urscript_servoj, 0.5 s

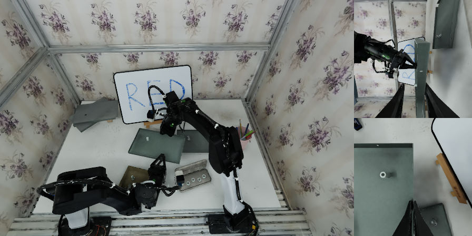R joints 29 120 107 -58 -22 -41, 380 -7 144, 10 49 -86, 97 -25 -3, 2. L joints -77 105 30 74 -61 89, 232 -14 149, 97 -25 0, 0 1 -100, 34. Camera -146 -66 863, 65 -2 -76, -2 -100 0
servoj([0.5077, 2.0950, 1.8707, -1.0038, -0.3768, -0.7073]) # right
rq_move(250) # right
servoj([-1.3418, 1.8308, 0.5252, 1.2895, -1.0640, 1.5531]) # left
rq_move(161) # left

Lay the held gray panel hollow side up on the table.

servoj([0.5123, 2.0831, 1.8682, -0.9805, -0.3807, -0.6987]) # right
rq_move(255) # right
servoj([-1.4339, 1.7690, 0.4695, 1.1181, -1.1654, 1.4917]) # left
rq_move(163) # left
